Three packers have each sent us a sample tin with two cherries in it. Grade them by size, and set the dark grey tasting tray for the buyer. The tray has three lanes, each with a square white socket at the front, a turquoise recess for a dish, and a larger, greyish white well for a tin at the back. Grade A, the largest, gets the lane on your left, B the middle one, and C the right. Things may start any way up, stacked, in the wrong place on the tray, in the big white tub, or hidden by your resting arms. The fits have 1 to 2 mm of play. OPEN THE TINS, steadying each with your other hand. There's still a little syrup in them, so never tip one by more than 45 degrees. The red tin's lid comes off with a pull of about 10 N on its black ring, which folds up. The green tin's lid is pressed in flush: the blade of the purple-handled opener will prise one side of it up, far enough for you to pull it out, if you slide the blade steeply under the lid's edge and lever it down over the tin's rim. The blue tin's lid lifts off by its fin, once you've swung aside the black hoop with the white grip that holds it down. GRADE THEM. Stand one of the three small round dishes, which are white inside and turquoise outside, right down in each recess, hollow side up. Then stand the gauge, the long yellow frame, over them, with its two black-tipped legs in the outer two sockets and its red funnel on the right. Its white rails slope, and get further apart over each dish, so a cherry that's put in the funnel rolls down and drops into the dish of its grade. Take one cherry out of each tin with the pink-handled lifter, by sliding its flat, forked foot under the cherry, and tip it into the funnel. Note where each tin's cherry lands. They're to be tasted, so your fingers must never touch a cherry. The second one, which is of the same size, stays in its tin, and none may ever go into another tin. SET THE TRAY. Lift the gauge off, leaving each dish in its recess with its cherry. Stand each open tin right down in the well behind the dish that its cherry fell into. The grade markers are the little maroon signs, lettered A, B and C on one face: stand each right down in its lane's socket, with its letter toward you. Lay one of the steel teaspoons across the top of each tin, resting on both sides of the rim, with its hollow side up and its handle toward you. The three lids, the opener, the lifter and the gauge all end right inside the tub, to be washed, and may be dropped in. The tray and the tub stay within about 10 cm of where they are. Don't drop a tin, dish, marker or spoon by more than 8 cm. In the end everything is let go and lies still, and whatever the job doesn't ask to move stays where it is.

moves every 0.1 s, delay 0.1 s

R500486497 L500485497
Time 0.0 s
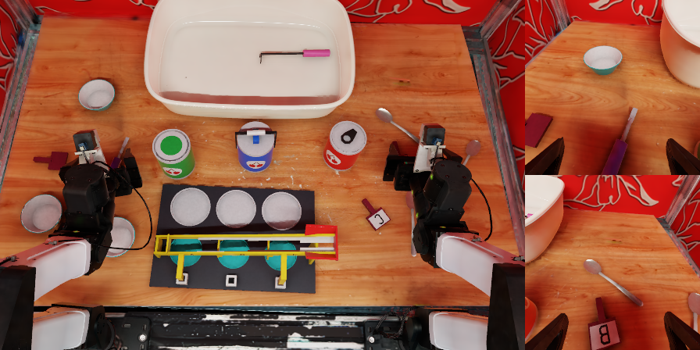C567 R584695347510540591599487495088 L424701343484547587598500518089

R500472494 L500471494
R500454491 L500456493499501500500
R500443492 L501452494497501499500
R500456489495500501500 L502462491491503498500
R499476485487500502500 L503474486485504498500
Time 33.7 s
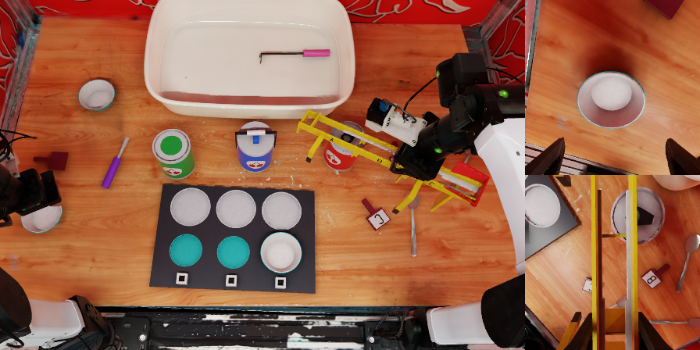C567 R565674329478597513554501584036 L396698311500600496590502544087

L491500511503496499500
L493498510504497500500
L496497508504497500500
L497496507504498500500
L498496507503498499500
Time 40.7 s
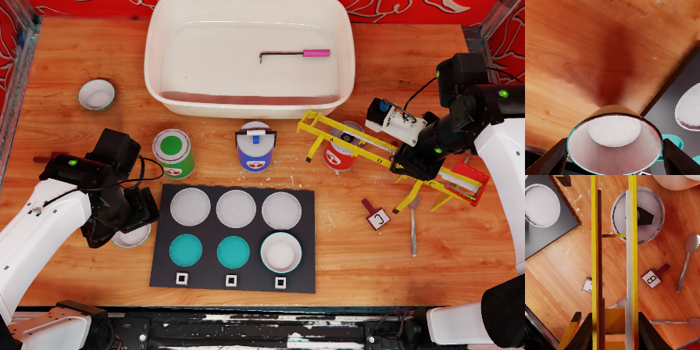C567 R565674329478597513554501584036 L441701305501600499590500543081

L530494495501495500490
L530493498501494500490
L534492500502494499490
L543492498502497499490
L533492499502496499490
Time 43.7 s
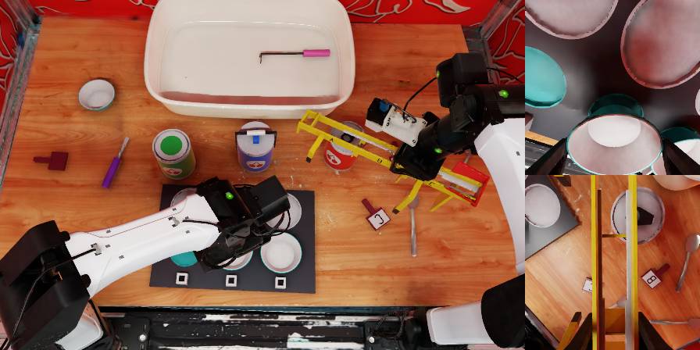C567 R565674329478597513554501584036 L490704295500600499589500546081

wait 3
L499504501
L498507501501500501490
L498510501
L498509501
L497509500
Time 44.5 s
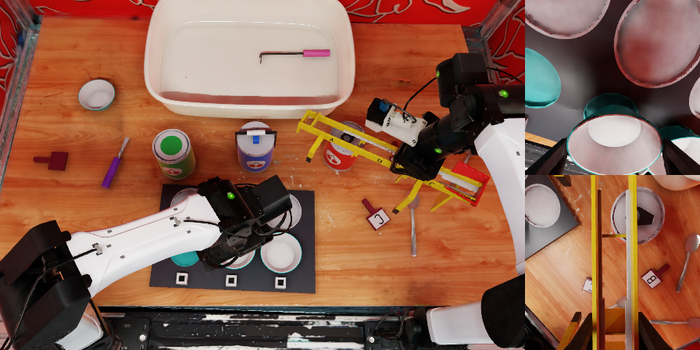C567 R565674329478597513554501584036 L491704295502600500589498545081

L495508499
L495507499
L494507498
L494507498
L495506498
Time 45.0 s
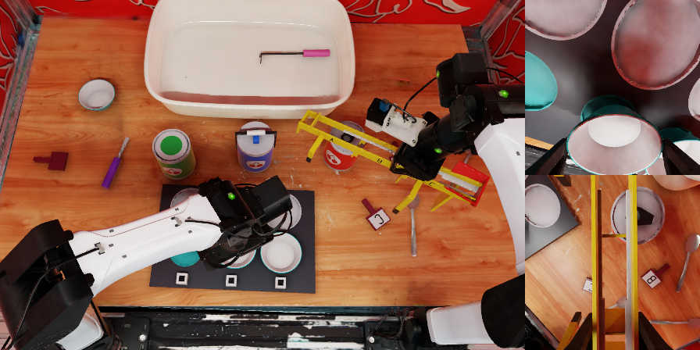C567 R565674329478597513554501584036 L492704296502600501589498545081

L498504500
L499503501
L500503500
L499503500
L500505500
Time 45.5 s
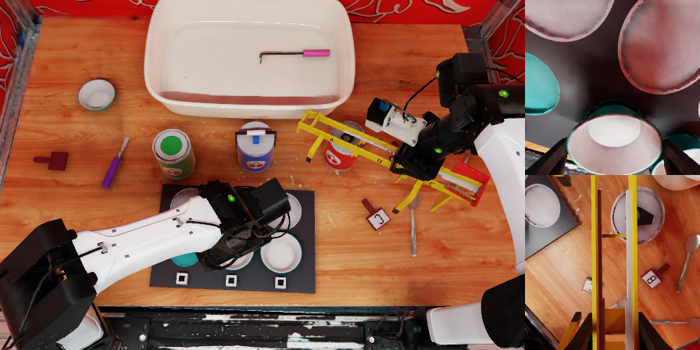C567 R565674329478597513554501584036 L491706295500600501589499545081

L500507500
L500506500
L500504500
L500502500
L499502499
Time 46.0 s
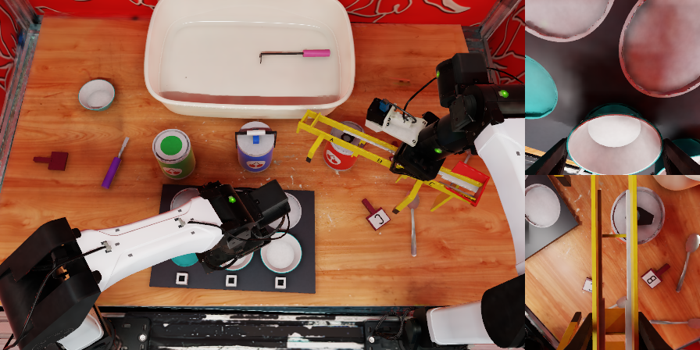C567 R565674329478597513554501584036 L490708295500600501589500545081

L499502499
L499502499
L499502499
L499502499
L499502499
L499502499
L499502499
L499502499
L499502499
L499502499500500501514
L499502499500500501508
L499502499500500501507
hold
L502497501
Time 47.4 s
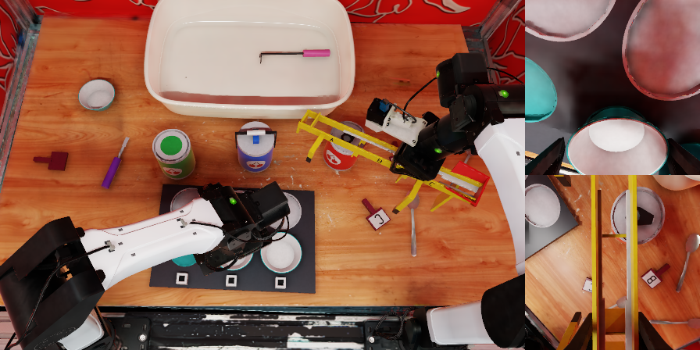C567 R565674329478597513554501584036 L490709295499600500589500545088

L501497501
L501480501
L501464501
L494445509
L485433516
L473442521
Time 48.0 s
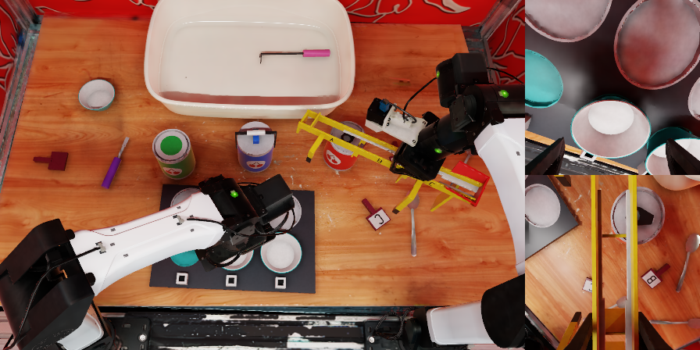C567 R565674329478597513554501584036 L491700297500600501589499546088

L463457524
L460471522498503503500
L471480514498504503500
L474481517500505501500
L473482522501506500500
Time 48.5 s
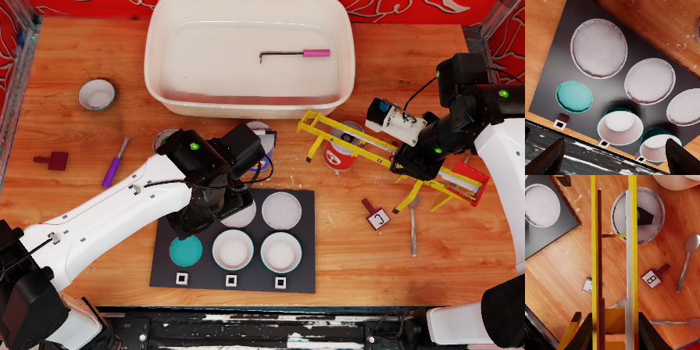C567 R565674329478597513554501584036 L480688307499600500587501548088

L468482529502506499500
L475484523503505499500
L477486523504507500500
L476488525504507500500
L471487532504507500500
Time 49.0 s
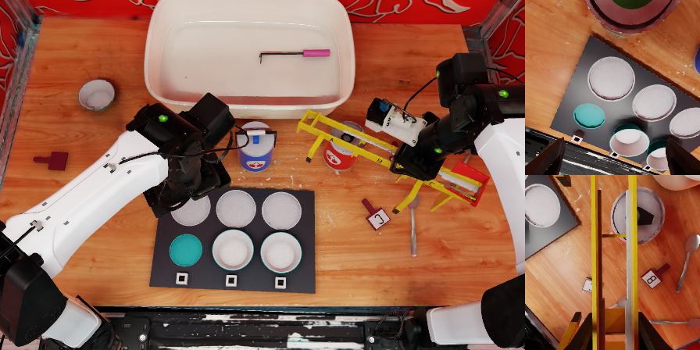C567 R565674329478597513554501584036 L471685316498600501589501546088

L475489527504505500500
L476493526503507501500
L475496527503507501500
L471496534504507501500
L477495528504506500500
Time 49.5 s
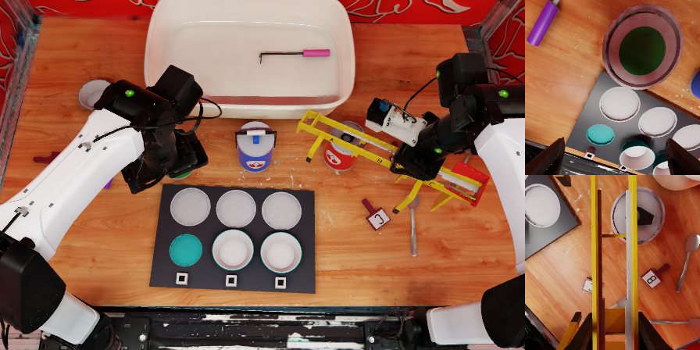C567 R565674329478597513554501584036 L460683326497600504590501543088

L478495529504507500500
L477495532505507500500
L473496538505507500500
L477497531505505500500
L478497531505506500500
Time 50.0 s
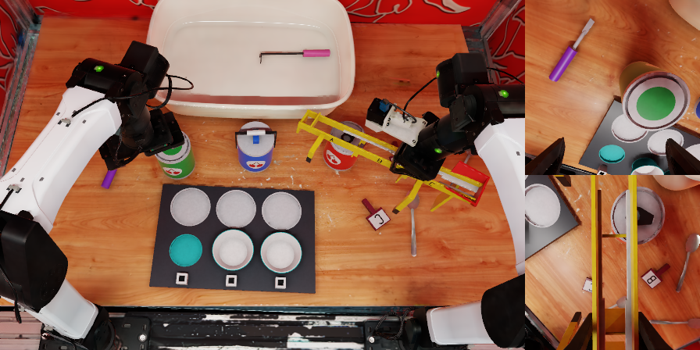C567 R565674329478597513554501584036 L449684337496600506591501541088

L477497533506507500500
L472497539506507500500
L477497532506505500500
L477498532506506501500
L476498534506506501500
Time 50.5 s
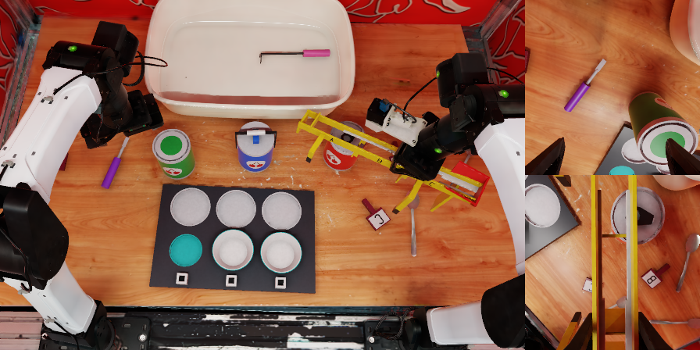C567 R565674329478597513554501584036 L440685346495600508592501538088

L472498541507506501500
L475498534506504500500
L475500532506505500500
L476500533506506501500
L472501540507507501500
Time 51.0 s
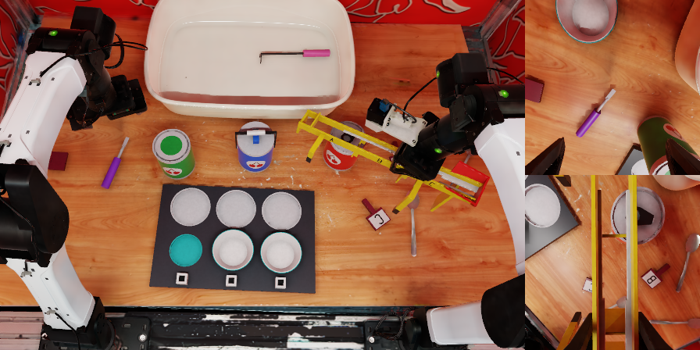C567 R565674329478597513554501584036 L431687357494599512594501535088

L477500533506505500500
L476503532506505500500
L476504534507506500500
L474506538507506500500
L478505533507505500500
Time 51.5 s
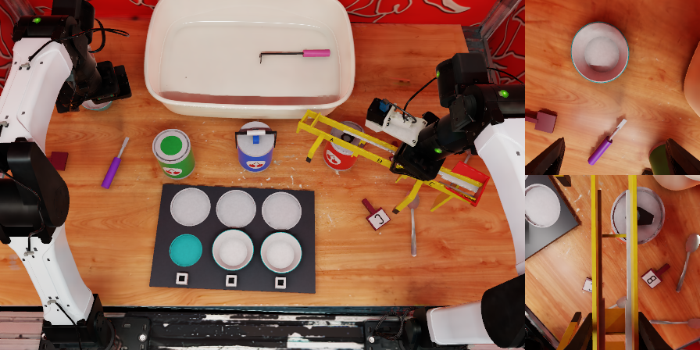C567 R565674329478597513554501584036 L421690368493599515595502531088

L484507528507505500500
L490507523507506500500
L491507524507505499500
L490508522506504499500
L490507521506503499500
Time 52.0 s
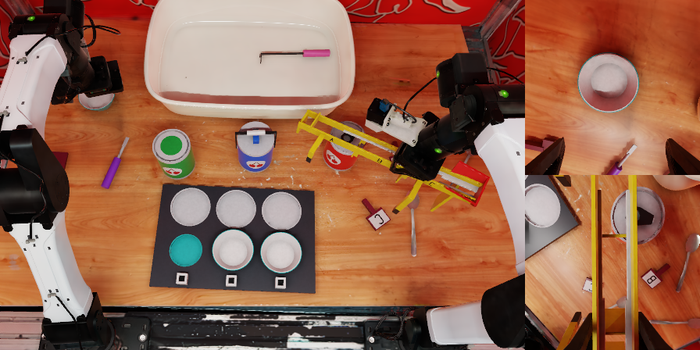C567 R565674329478597513554501584036 L416694374493598518596502527088

L492503519506503499500
L493500519507503499500
L494499519507503499500
L493500518507503499500
L493502518506503499500
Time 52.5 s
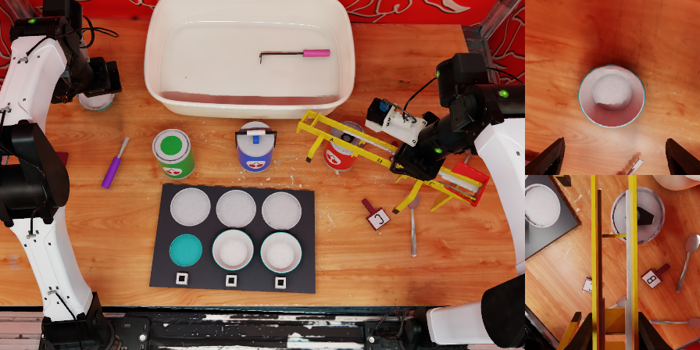C567 R565674329478597513554501584036 L414698377492598519597503526088

L494500516506502499500
L496499514505502499500
L497496512505502498500
L497495512505502498500
L497495511505501498500
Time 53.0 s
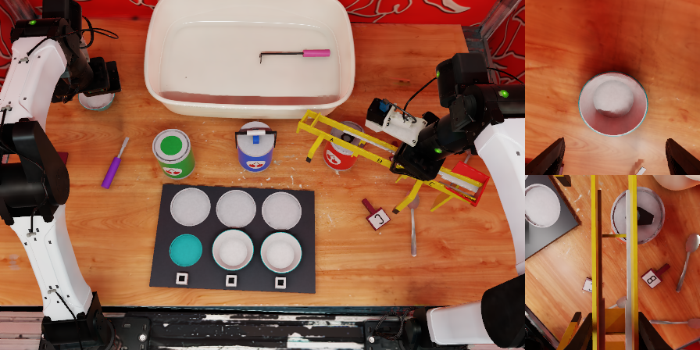C567 R565674329478597513554501584036 L413700379492598520597503525088

L497495511505501499500
L497496510504501499500
L498498507
L499499504
hold
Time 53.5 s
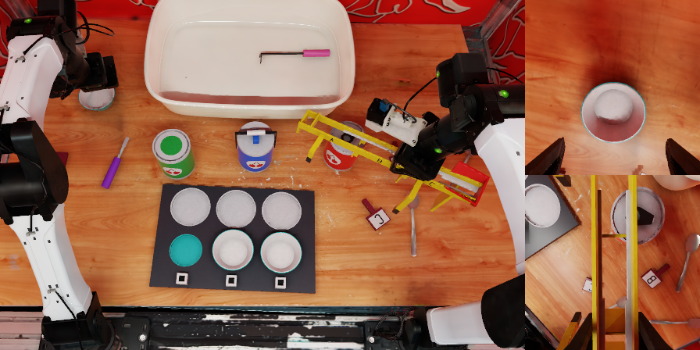C567 R565674329478597513554501584036 L412698382493597524597501524088

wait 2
L500506501
L499511502
L499516504
L498519503
L499515501
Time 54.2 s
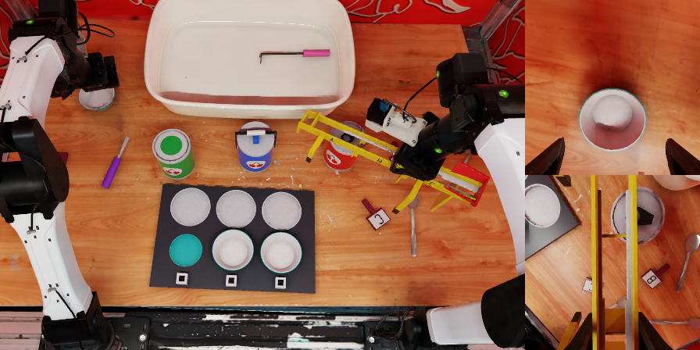C567 R565674329478597513554501584036 L412700383494597525597500523088

L499511498
L500508496
L500507495
L500507494
L500507494
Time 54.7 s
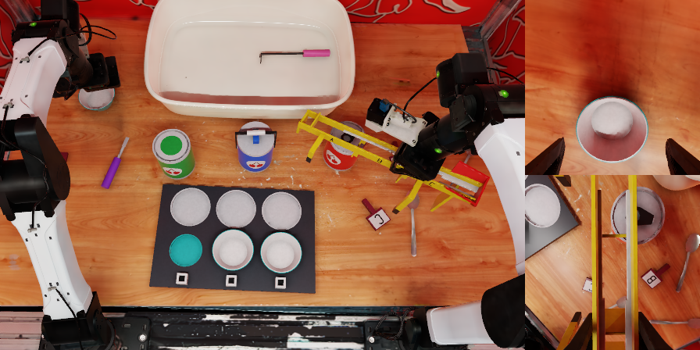C567 R565674329478597513554501584036 L412702385493596526597500523088

L500508496
L499508499
L499510501
L499512502
L499512502
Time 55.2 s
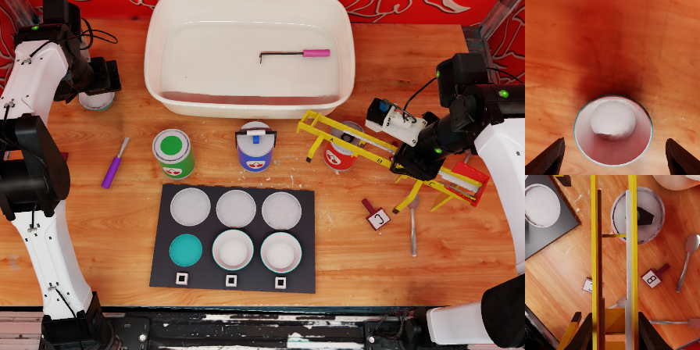C567 R565674329478597513554501584036 L412705384494597525597500524088

L499511502
L499510502
L499510502
L499508501
L499507500
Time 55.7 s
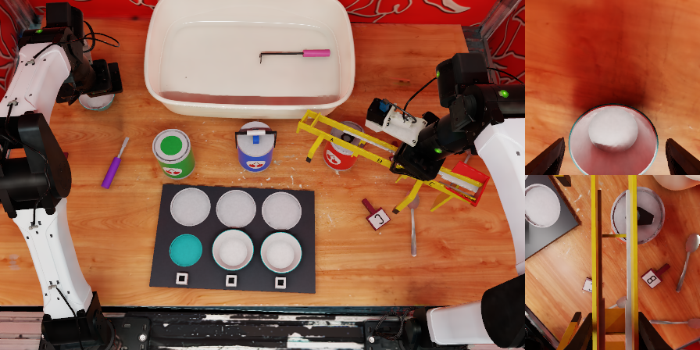C567 R565674329478597513554501584036 L412708385494597525597500524088

L499504499
L500503499
L500503499
L500503499
L500503499
L501503499
L500502499
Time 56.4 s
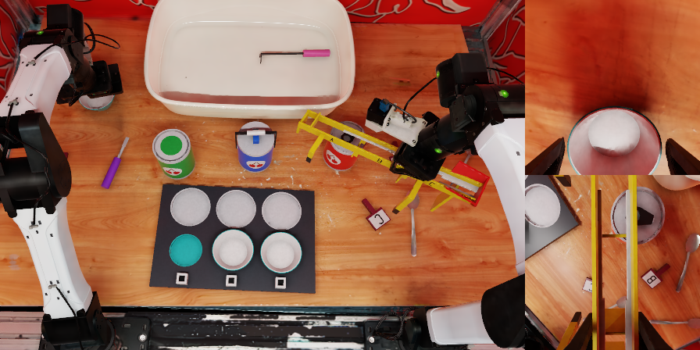C567 R565674329478597513554501584036 L411709385494597525597501524088

hold
hold
hold
L500500500500500500460
L500500500500500500460
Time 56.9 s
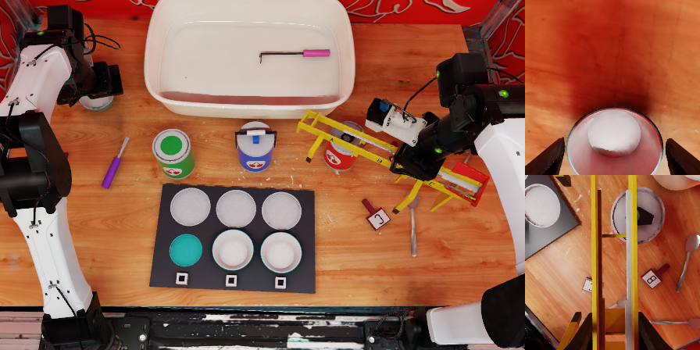C567 R565674329478597513554501584036 L411710385494597524597501524084

L500500500500500500460
L500499500500500500460
L500500500500500500460
L501486499
L501473499
L504461484
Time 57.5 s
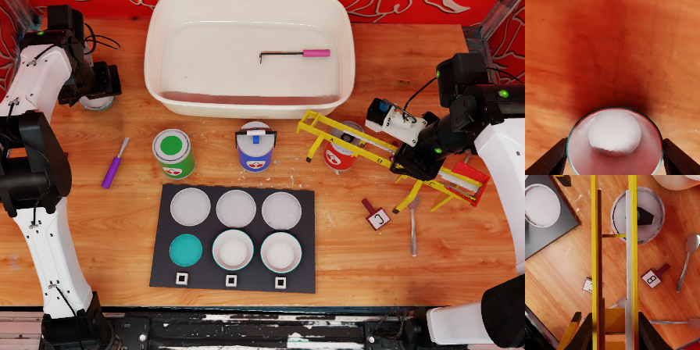C567 R565674329478597513554501584036 L411710385494597524597501524081

L508451471
L512455458502499500490
L514454456504497500490
L513460462505496501490
L517470467506496501490
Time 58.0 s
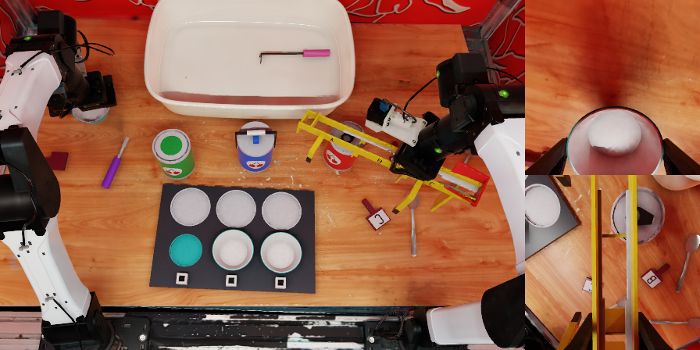C567 R565674329478597513554501584036 L413700370494598519597501525081

L519477467505496501490
L519478465505495501490
L512477479506496501490
L512478480507495502490
L514481476507495502490
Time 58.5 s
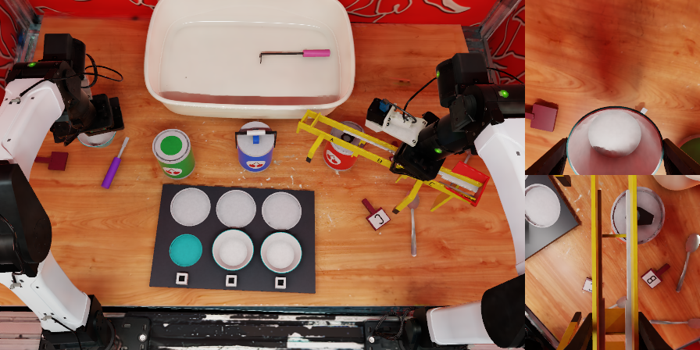C567 R565674329478597513554501584036 L420697355494598519596500527081

L520484466505495502490
L515482476505496502490
L514482479506495502490
L515486475506494502490
L520489465504494501490
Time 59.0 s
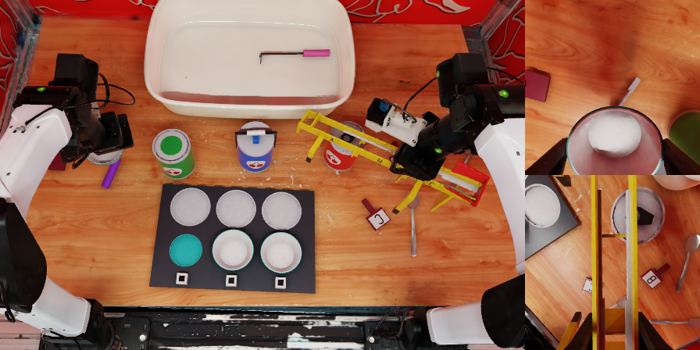C567 R565674329478597513554501584036 L425695345493598520596500529081

L515487475505495501490
L515487478505494501490
L516490473504493501490
L522493465503494501490
L515491474504494501490
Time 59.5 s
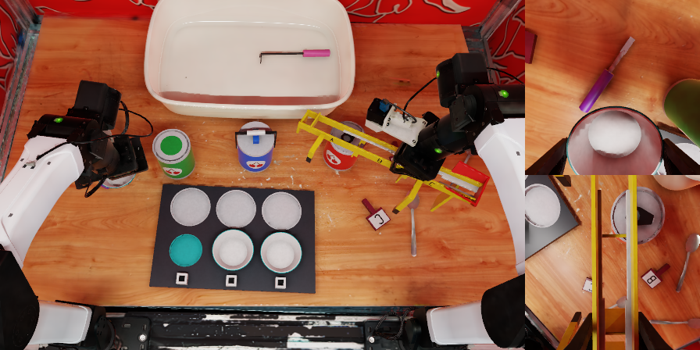C567 R565674329478597513554501584036 L434696331493598520595500532081

L514491474504493502490
L515494471503493502490
L520496464502493502490
L513494472502494501490
L513495473503492501490
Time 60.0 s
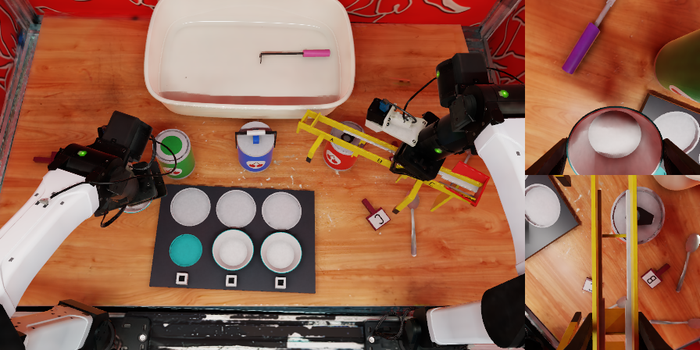C567 R565674329478597513554501584036 L443696319493597521594500533081

L515497471503491502490
L521499464502492502490
L513496474502492502490
L513497477502490501490
L515498477503490502490
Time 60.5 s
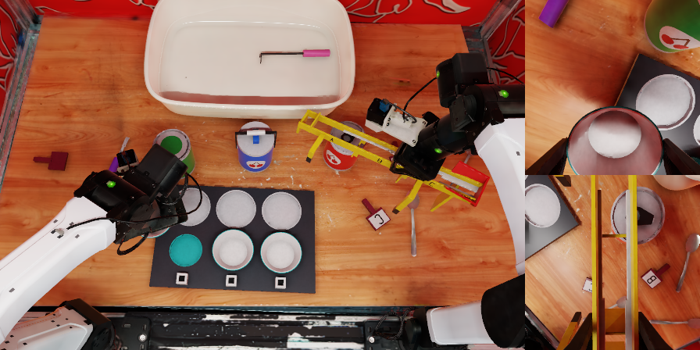C567 R565674329478597513554501584036 L452698308492597521593500536081

L520500473503492502490
L515500477502492502490
L509501484502491502490
L507502489502492503490
L506502491502493503490
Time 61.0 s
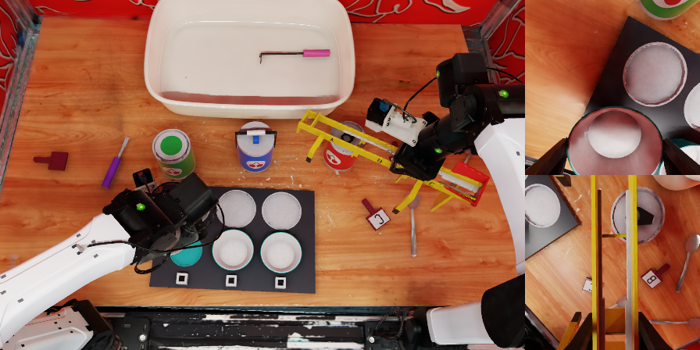C567 R565674329478597513554501584036 L461699301492597521592499540081

L506501492502495502490
L504498495503495502490
L504497497503496502490
L504497498503497502490
L505496499503497501490
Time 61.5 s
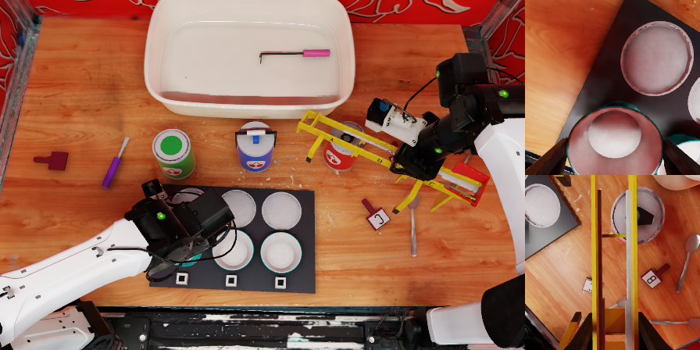C567 R565674329478597513554501584036 L465702297489598520590501543081

L506495499504498501490
L504494500504498500490
L502493502504498500490
L500492503504498501490
L499492503503498501490
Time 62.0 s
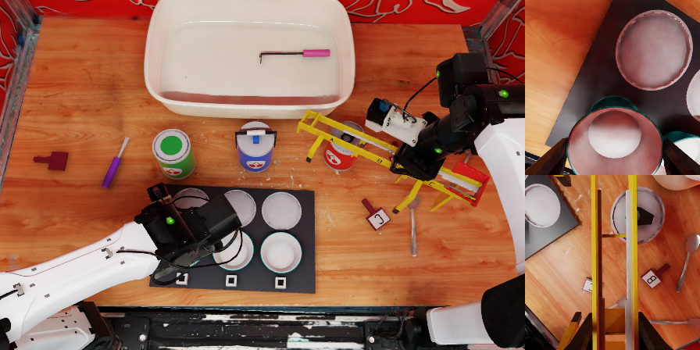C567 R565674329478597513554501584036 L467703296490597520590500544081

L499492503503499501490
L499492503503499501490
L499492502503499501490
L499493501
L498495500
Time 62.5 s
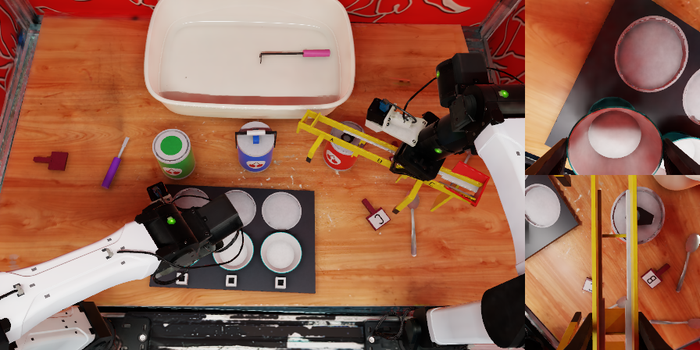C567 R565674329478597513554501584036 L467702296489597521589500545081

L498497500
L499498500
hold
hold
hold
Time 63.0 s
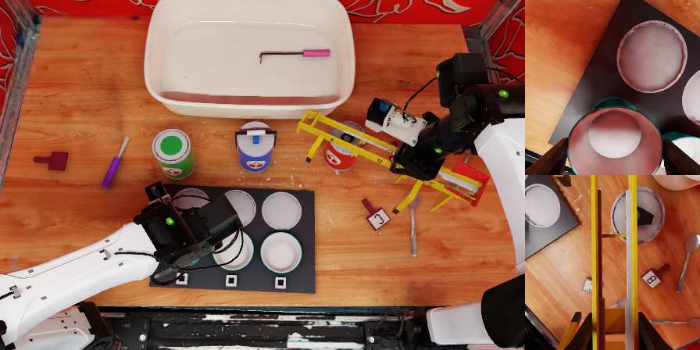C567 R565674329478597513554501584036 L466701296488597523589500546081

hold
L500505500
L500510500501500501490
L500510500
L499514499
L498517498
L497519498
L497517498
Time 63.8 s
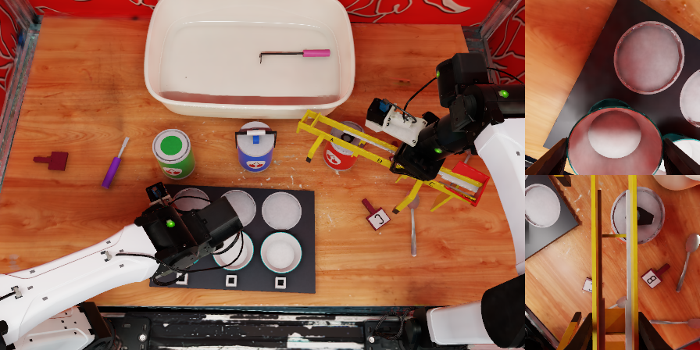C567 R565674329478597513554501584036 L467702297489596524589499546081

L497514498
L497511498
L496510497
L496510497
L496510497
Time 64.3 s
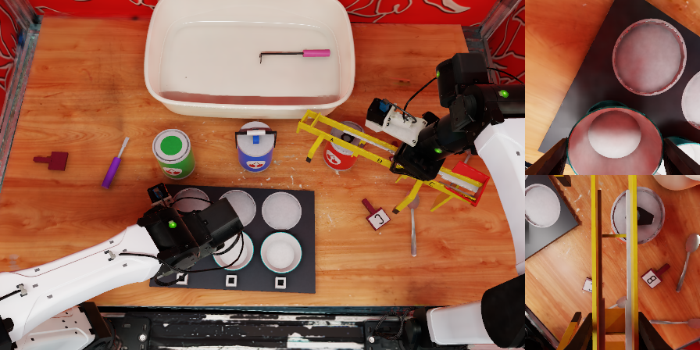C567 R565674329478597513554501584036 L467704297489596525589498546081

L496509497
L498506498
L500504499
L500503500
L500504500
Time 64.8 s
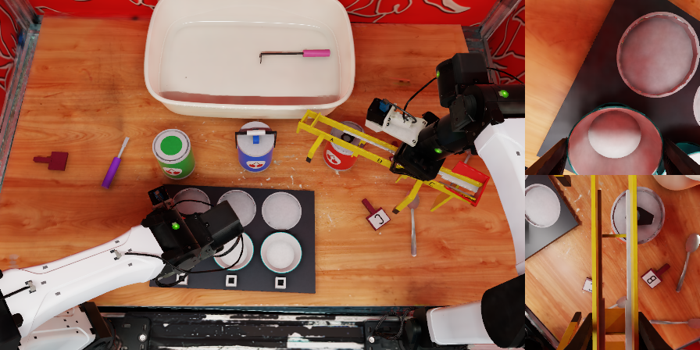C567 R565674329478597513554501584036 L467706296488596524589500545081

L499506500
L500508500
L499506500
L500503500
L499502499
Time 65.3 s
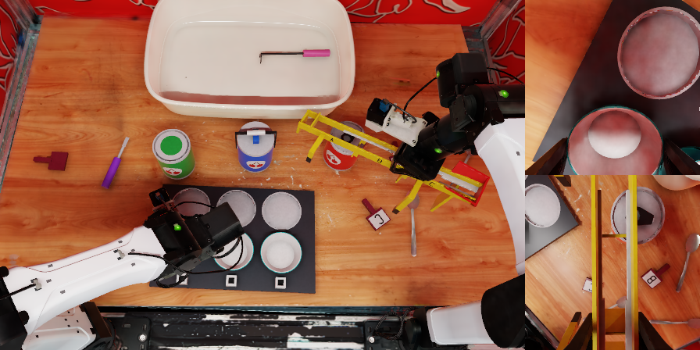C567 R565674329478597513554501584036 L467708296487596524589501545081

L499502499
L499502500
L499502500
L499502499
L499502499
L499502500
L499502499
L499502499
L499502500
L499502500
L499502499500500500514
L499502499500500500508
L499502499500500500507
L501498501
L503495502
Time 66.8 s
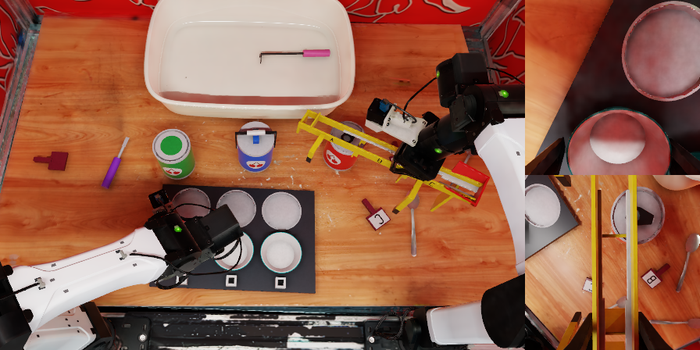C567 R565674329478597513554501584036 L466710296487596523589501545087

L502496502
R503494487 L504482498
R506487474 L505468495
R506484468 L505464494
R496485462500498500490 L491463497
R485492461499496500490 L475467499
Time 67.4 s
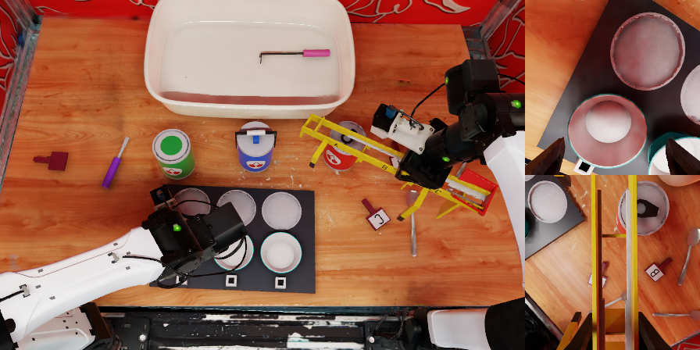C567 R566671323478596515555500584036 L468702296489596525589498545087

R478498458497494500490 L466466500
R482500469497496500490 L473472501
R479501474498496500490 L471477503498500502500
R473504477499495500490 L466481506497497502500
R465507475499493499490 L460480509498494501500
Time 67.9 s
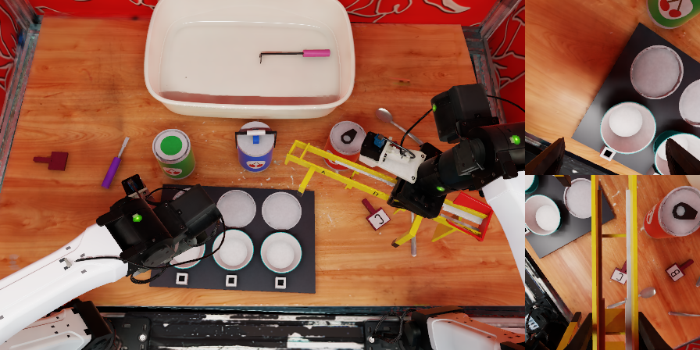C567 R558668310477597511547501588036 L458692298488596524587499549087

R473505481500495500490 L470481507499496500500
R473505487501497500490 L472481506499496499500
R470506489501497500490 L470481508498494499500
R463508487501494500490 L464479511498490499500
R470506490502496500490 L473482508499493498500
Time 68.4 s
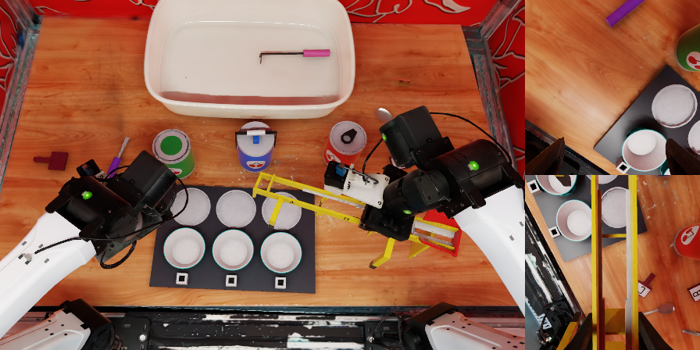C567 R544671300476597506535503593036 L443686303483596521578500562087

R470508494502497500490 L475481506499494498500
R467511496502497500490 L473479506499493498500
R459513494501495500490 L467475509499490497500
R467513497501497500490 L475480507499493498500
R466514500501497500490 L489489503498498498500
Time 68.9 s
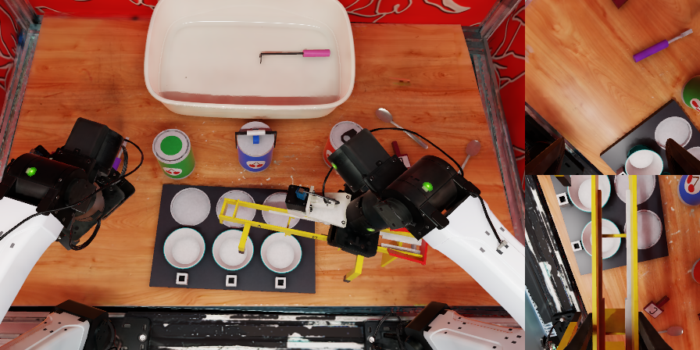C567 R531673294476597503525503597036 L429679308479596518566500575087

R463514502502497501490 L500497499498503498500
R456516501502495501490 L503498499499503498500
R463512503503496501490 L504497500500503498500
R463509506504496502490 L504497500500502498500
R464506508504496503490 L503497500
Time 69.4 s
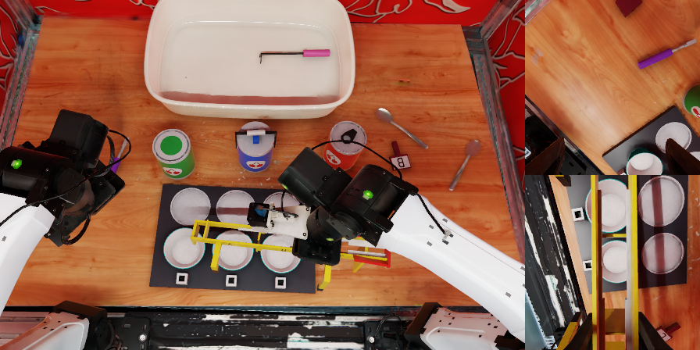C567 R519680292478598499517505598036 L427677308479596516565501576087

R463505508504496504490 L503497500
R469504507504497504490 L502498501
R473504507504497503490 L501498501
R476503507503497503490 L500499500
R478503507503496503490
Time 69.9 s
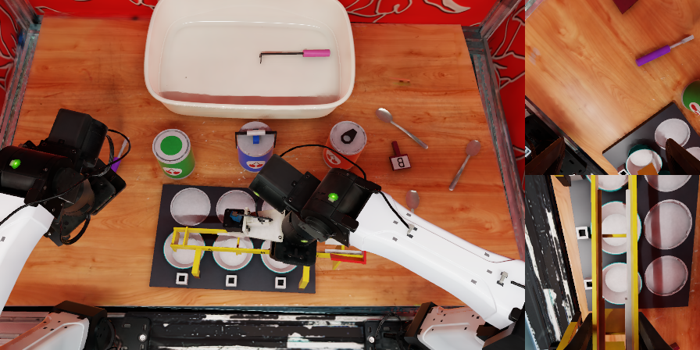C567 R510683292477597498511505599036 L428677308481597516566500575088

R480504506503497503490
R482502505503496503490
R481502505503496503490
R482502505503496503490
R481502504503495503490
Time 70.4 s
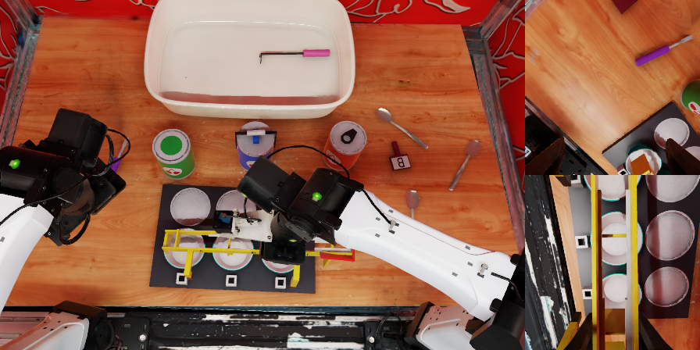C567 R506686292477597498508504600036 L428677308481597517566500575088

R484501504503496503490
R486499504503497503490
R489498505502498503490
R490498504502498503490
R490498504502498503490
